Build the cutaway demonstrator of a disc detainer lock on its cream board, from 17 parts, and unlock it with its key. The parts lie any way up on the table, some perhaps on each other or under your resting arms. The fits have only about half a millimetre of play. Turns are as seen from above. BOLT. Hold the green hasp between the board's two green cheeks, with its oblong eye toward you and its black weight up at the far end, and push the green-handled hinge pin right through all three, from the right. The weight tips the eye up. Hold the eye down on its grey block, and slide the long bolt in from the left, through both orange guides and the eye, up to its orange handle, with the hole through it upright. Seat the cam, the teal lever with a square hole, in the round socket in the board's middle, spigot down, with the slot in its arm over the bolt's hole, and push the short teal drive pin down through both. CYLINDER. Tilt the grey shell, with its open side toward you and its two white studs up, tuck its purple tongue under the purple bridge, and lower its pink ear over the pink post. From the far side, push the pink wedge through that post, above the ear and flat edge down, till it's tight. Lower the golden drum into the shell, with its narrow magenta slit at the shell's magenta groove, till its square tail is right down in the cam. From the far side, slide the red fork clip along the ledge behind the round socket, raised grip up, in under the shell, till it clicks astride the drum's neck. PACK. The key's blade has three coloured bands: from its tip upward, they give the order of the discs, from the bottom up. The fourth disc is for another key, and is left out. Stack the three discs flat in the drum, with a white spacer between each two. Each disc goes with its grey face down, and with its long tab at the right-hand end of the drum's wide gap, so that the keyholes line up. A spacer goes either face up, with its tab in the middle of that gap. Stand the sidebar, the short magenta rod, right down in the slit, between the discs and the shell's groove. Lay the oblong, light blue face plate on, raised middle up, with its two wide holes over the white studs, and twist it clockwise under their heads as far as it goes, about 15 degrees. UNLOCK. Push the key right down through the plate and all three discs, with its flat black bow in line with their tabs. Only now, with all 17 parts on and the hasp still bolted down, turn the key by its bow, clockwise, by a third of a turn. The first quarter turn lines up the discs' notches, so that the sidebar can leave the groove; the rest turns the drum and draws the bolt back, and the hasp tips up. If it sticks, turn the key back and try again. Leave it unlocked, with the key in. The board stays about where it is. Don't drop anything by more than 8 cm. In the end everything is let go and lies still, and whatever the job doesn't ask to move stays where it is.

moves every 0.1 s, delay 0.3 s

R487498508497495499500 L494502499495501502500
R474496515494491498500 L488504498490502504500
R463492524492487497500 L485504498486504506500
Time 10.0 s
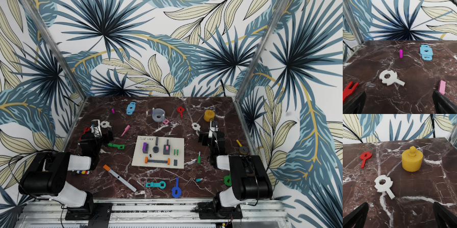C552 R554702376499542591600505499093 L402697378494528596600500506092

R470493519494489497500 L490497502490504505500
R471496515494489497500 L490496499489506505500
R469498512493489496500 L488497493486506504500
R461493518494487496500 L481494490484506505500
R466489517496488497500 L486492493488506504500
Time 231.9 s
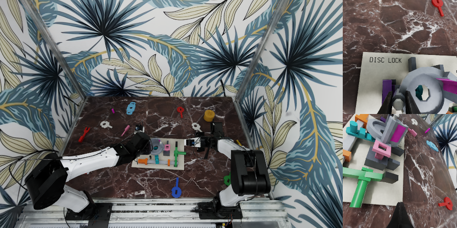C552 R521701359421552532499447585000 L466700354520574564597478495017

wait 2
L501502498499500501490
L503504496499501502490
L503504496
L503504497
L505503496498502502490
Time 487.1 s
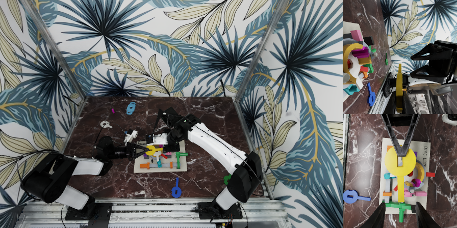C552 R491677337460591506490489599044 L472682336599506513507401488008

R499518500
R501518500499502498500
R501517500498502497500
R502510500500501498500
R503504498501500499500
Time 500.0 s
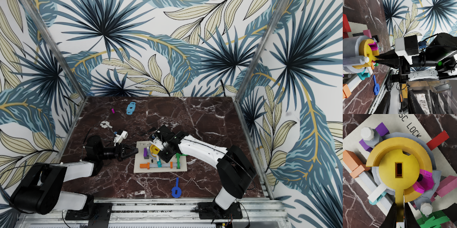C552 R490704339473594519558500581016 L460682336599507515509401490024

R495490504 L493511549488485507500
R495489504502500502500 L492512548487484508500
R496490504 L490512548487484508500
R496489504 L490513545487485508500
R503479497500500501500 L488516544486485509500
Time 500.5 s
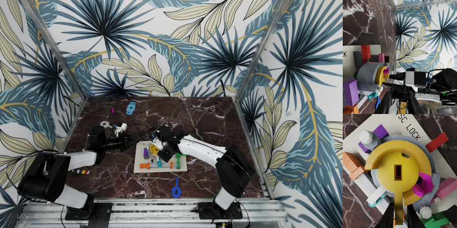C552 R490704340473594519558500581020 L459685354594516530516401503024

R512469491499500500500 L486517543485485510500
R517465487498500499500 L486516539487486509500
R515457486 L485517534487487510505
R510454487499499499500 L484518531487487510505
R507454488499498499500 L483517531487487510500
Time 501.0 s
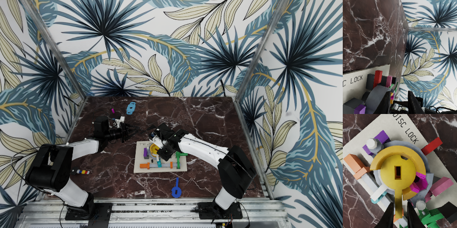C552 R490699340472594520558500581020 L455688372585531543524405520024

R508467489 L486514522490491508500
R503477492502495494500 L483516523488489510500
R497483495507491489500 L479519526486488512500
R495488497507491490500 L482516524488489511500
R489498500510490488500 L477518523487488513500
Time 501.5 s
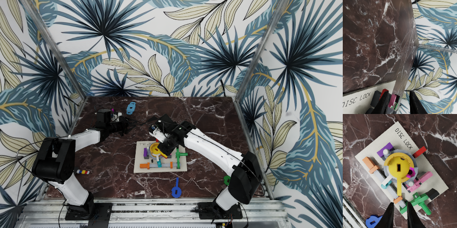C552 R491682339471593521558499581020 L450693384573545551530411535028

R487507502512489487500 L473523520485488515500
R481511502515487485500 L468524522483487517500
R477511503517486486500 L464524520482486518500
R479514503518486485500 L462525512480487519500
R481518501517486484500 L461524506480487520500
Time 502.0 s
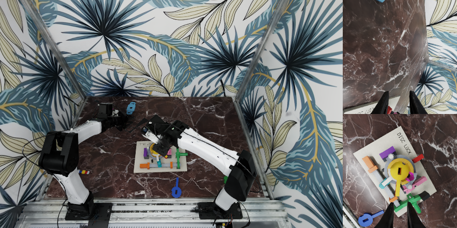C552 R486680338479593529546483587020 L442698395558562553536422551028

R481518499518486484500 L459524500479488521505
R480517497519486485500 L458523496478489522505
R479516495519487486500 L457520492478490522500
R479517495520487486500 L456519487477491522500
R477523493519487487492 L456516481477492522500
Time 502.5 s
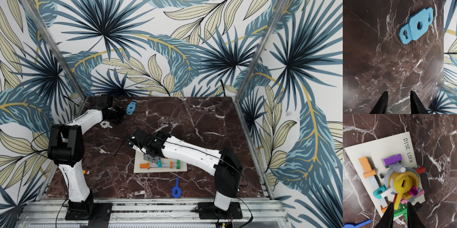C552 R477686337489590543523460589020 L429703403534581548540441570032

R476528491518488488492 L456513478476493522500
R483522494513491492500 L467511478481495517500
R493524499509496495488 L472509477483496515500
R502525504506499497488 L476507477484497513500
R505528504504500497500 L478505482486498512500
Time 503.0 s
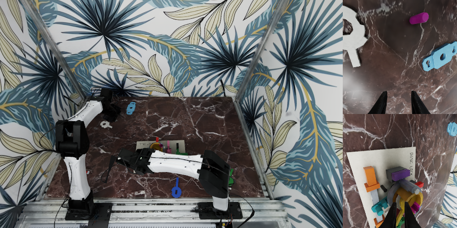C552 R466694332491580559499441581012 L415707404509594533543467584033

R505530502503500496500 L480504484487498511500
R505525502503500497500 L482504483488499509500
R504520502503501497500 L485504485489499508500
R504514501502501498500 L486503486490499507500
R504509501 L486501487491499507500
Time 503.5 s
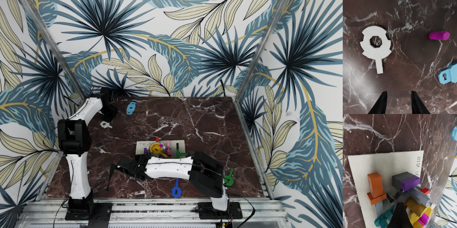C552 R466703332492578562494437578000 L408707400496598522543482589033

R505507500 L486501487491499507500
R506506500 L486500488491499507500
R507506500501500497500 L486500488491499507500
R507507500501500497500 L488501488491499507500
R506506499 L490502488492500505500
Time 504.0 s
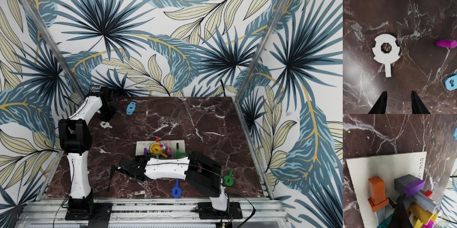C552 R465706333492577563495436577000 L404707399490598517542489590033

R503503500 L493503489493500504500
L494504490493500503500
L495503491494500503500
L495503491494500503500
L496503491495500502500
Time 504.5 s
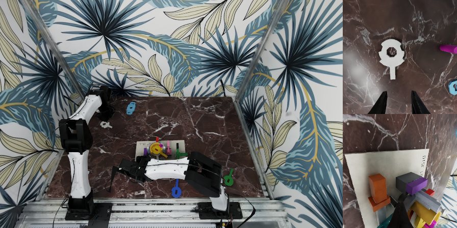C552 R467707333494577564494436577000 L402706399486598514542493590033

L497502494497500502500
L498500497
hold
hold
hold
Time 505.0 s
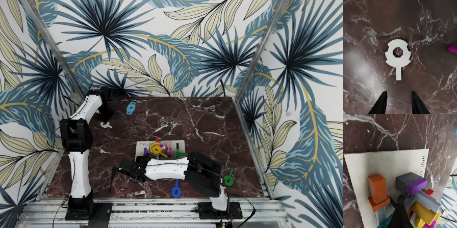C552 R467707333494577564493436576000 L401707396484598509542498591033

hold
R501502500
R502504501498501500500
R500509507
R498513513499501501500
R497517516
R498518518
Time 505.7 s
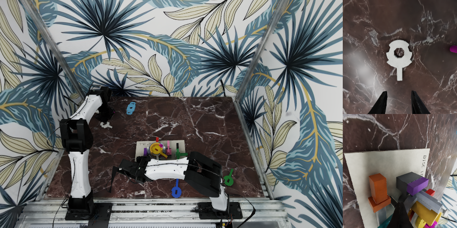C552 R467708333495577564493436576000 L400707396483598509542499591033

R498515515
R496512512499500503500
R490492515502501507500
R484475519506502511500
R485471520507503512500
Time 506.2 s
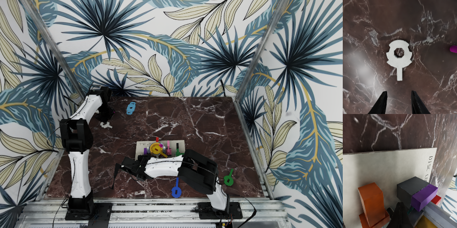C552 R467714337496576564493436576000 L400707396483598509542499591033

R485469520508504512500
R484466523509505513500
R482462526511505515500
R481459529512506516500
R480457532513507517500
R481463534512508515500
R482469537511510513500
R481469540511511514500
R481469543511512514500
R483469545511512515500
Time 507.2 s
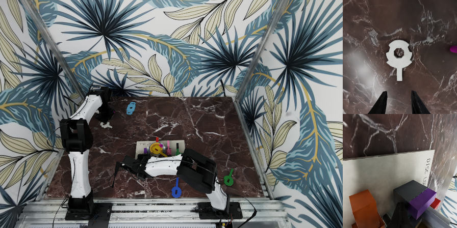C552 R466715339495576565494435576000 L400707396483598509542499591033

R484469547511513515500
R485469548512513515500
R486469549512513514500
R487469550512513514500
R488469551512514514500
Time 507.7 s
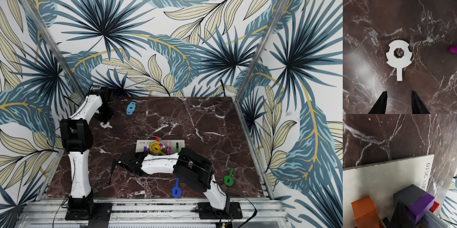C552 R463715342497576564496435576000 L400707396483598509542499591033

R491469547512513514500
R494470543512512513500
R496471539512511512500
R496472539512511511500
R499477527509508509500
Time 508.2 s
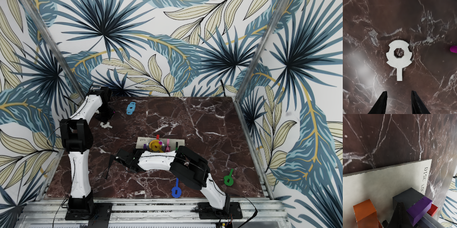C552 R460714346497576565500435576000 L400707396483598509542499591033

R502481518506507507500
R503483514505506506500
R505487510503505504500
R507491506501504503500
R509492504501504502500
R509494501500503501500
